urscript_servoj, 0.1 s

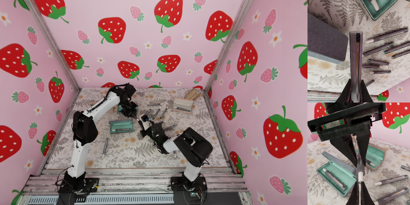R joints 41 98 29 58 -1 -1, 332 -19 126, 74 64 -18, 66 -75 0, 5. L joints -31 129 125 -75 15 -73, 382 24 126, 0 -31 -95, 65 -72 24, 14. Camera -148 -78 893, 65 -3 -76, -2 -100 3
servoj([0.7224, 1.7127, 0.5059, 1.0205, -0.0113, -0.0126]) # right
rq_move(241) # right
servoj([-0.5491, 2.2532, 2.1750, -1.3168, 0.2650, -1.2775]) # left
rq_move(217) # left

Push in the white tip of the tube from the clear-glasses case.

servoj([0.7222, 1.6715, 0.4794, 1.0118, 0.0016, -0.0101]) # right
rq_move(244) # right
servoj([-0.5352, 2.2528, 2.1778, -1.3062, 0.2362, -1.2779]) # left
rq_move(255) # left
